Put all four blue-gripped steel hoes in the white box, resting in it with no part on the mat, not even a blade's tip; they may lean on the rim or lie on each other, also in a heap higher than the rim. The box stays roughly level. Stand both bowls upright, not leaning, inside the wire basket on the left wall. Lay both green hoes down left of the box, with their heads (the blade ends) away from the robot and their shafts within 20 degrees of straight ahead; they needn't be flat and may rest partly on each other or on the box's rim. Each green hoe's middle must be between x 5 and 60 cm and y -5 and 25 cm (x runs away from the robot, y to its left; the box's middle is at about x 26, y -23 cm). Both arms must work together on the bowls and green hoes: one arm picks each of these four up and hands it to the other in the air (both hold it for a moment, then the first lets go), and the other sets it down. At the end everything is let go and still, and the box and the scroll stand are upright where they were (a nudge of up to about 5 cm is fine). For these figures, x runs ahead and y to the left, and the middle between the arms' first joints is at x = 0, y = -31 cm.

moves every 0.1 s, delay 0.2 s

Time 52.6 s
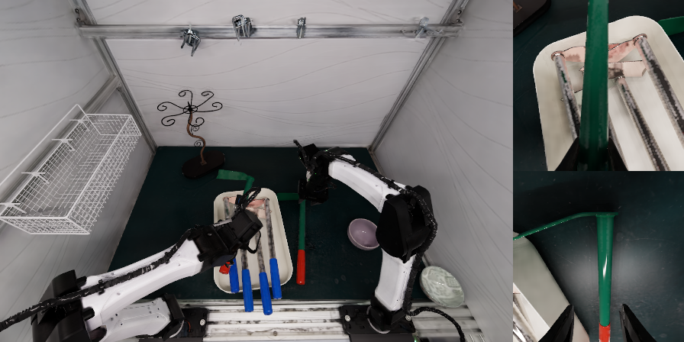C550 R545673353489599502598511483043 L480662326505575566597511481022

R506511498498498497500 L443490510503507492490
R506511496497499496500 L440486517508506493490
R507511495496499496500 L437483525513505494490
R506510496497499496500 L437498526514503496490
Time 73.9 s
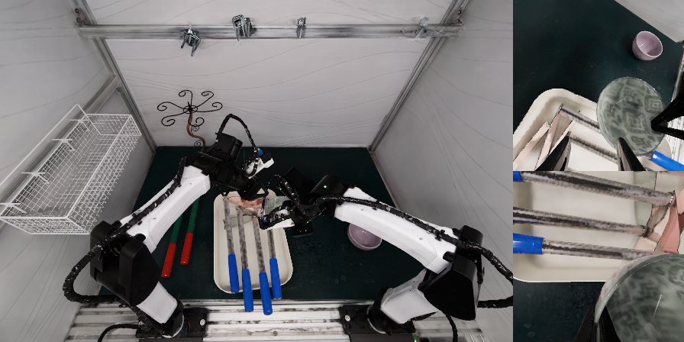C550 R521656321473596511479483596005 L505640347569570517545477414043

R489488502504496505496 L515534508
R490489502504497505496 L509530508500496501500
R490489503504497505496 L506522509501496501500
R490489503504497505496 L503515509501496501500
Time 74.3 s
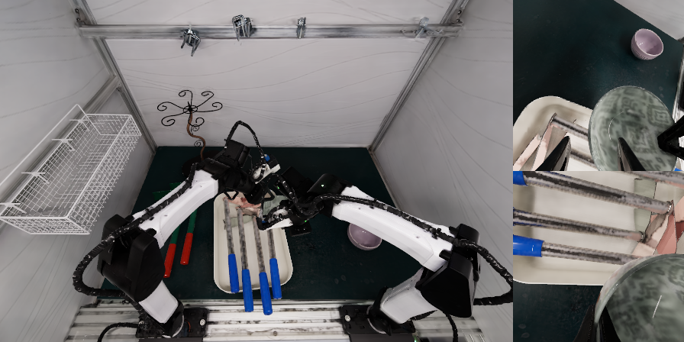C550 R520655321473596511475482595005 L511647347570570515542477412043

R492490503503498504496 L501514507500496501500
R495493502502499503496 L499513505500496502500
R498495501 L498512504500496502500
R500498500 L497510504500496502500
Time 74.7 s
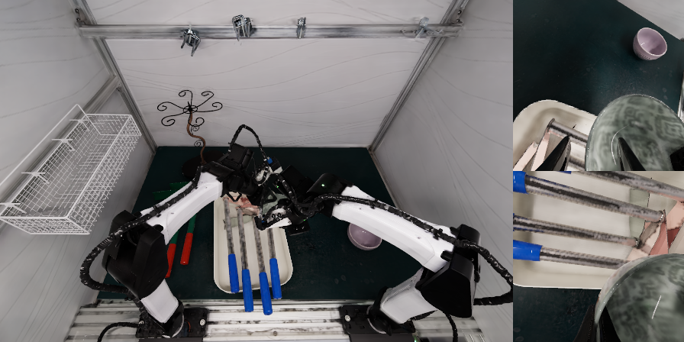C550 R518653322469594512473479594005 L513650348571569515541477412043

L497509504500495502500
L496509504499495502500
L496509504499495502500
L496506503500496502500
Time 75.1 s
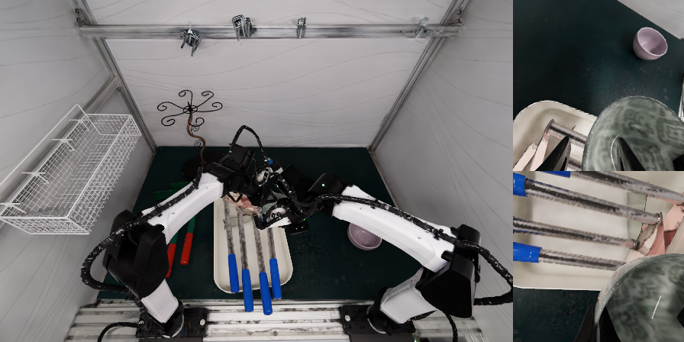C550 R517653322469594512473479594005 L513650348571569515541477412043

L498503503
L499501502
hold
hold
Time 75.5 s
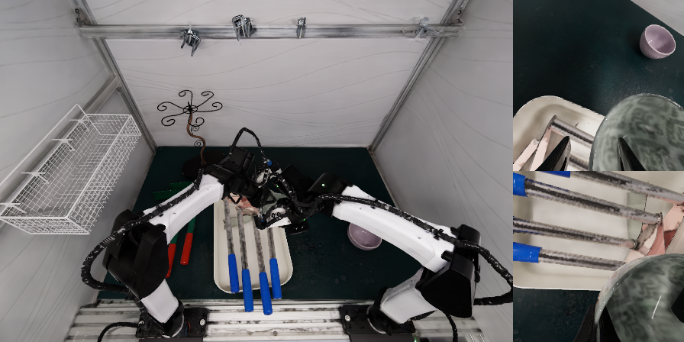C550 R517653322469594512473479594005 L512653349569571518545478414043

hold
hold
hold
hold
